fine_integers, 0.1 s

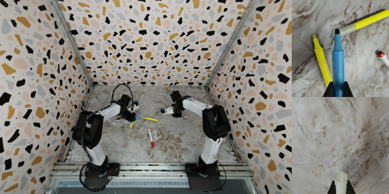R 379 -180 55, 21 2 -98, 98 1 21, 14. L 324 134 72, 14 -40 -90, -54 -79 27, 14. Camera -133 53 875, 64 -1 -77, 0 -100 1
37862,-17975,5548,21088,21271,2550,1391,32390,13442,7206,26539,-7495,3510,1385

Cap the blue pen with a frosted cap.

38379,-9703,8350,15599,23258,6345,0,29733,8873,7850,23529,-8333,1321,0
